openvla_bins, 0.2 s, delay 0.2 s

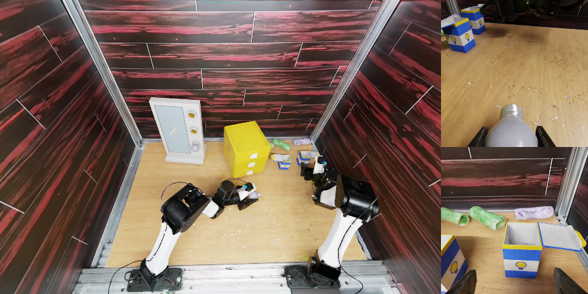R 484 93 983, -4 -63 78, 100 -1 4, 68. L 164 242 891, 92 -1 40, 28 74 -62, 42. Camera 882, 1 -66 -75

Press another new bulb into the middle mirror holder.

115 131 124 125 125 125 198 116 120 124 130 119 123 101
